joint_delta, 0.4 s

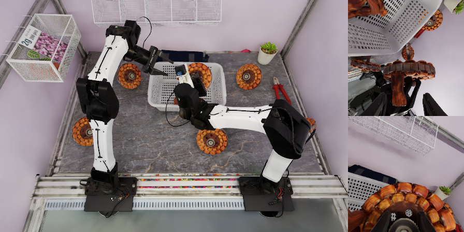R joints 57 100 62 24 66 -12, 367 -25 246, 98 -17 -10, -11 -90 42, 31. L joints -11 123 126 -82 59 -56, 403 77 255, -7 -86 -51, 65 -43 63, 44. Camera -189 42 872, 51 1 -86, 0 -100 -2

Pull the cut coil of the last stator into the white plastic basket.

R477589532633573410469 L500500500500500500499
